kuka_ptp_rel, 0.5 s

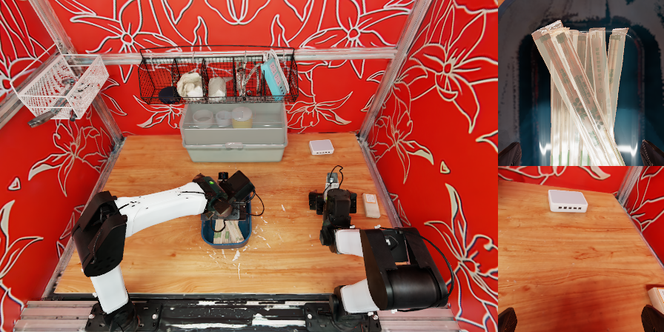R joints 3 83 19 38 17 -6, 364 -337 86, 88 -25 -41, -17 -96 22, 97. L joints -51 107 80 -49 -19 -49, 293 33 84, 39 4 -92, 2 -100 -4, 97. Camera -119 -67 805, 65 2 -76, 1 -100 -2

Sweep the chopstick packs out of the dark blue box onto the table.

L: PTP_REL {A1 2.66, A2 6.47, A3 -2.11, A4 5.85, A5 4.27, A6 1.49}
L: GRIP(98.0)
